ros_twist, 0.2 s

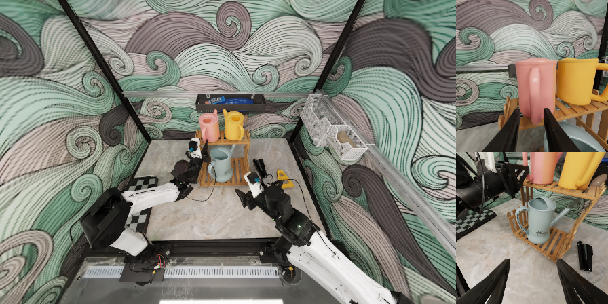R 219 -131 243, 74 56 -38, 61 -79 0, 70. L 411 61 321, 95 -20 25, -20 -98 -4, 37. Camera -55 -60 795, 65 0 -76, 0 -100 0

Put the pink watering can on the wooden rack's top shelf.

right_twist: {linear: {x: 0.000, y: 0.000, z: 0.000}, angular: {x: 0.00, y: 0.00, z: 0.00}}
right_gripper: {position: 0.070}
left_twist: {linear: {x: -0.173, y: 0.038, z: -0.033}, angular: {x: 0.01, y: -0.02, z: -0.04}}
left_gripper: {position: 0.059}
